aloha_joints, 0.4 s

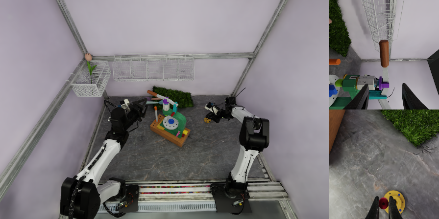R joints -7 117 84 -35 -41 -61, 468 -269 81, 38 60 -70, 86 -51 3, 13. L joints -17 66 48 19 22 -88, 378 155 337, 82 -57 -1, 0 -3 100, 45. Camera -113 59 888, 63 -1 -78, -2 -100 0
[-0.292, 1.156, 0.831, 0.331, 0.386, -1.534, 0.50, -0.129, 2.046, 1.472, -0.603, -0.717, -1.063, 0.14]

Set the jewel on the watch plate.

[-0.292, 1.156, 0.831, 0.331, 0.386, -1.534, 0.51, -0.164, 2.140, 1.567, -0.692, -0.738, -1.136, 0.11]
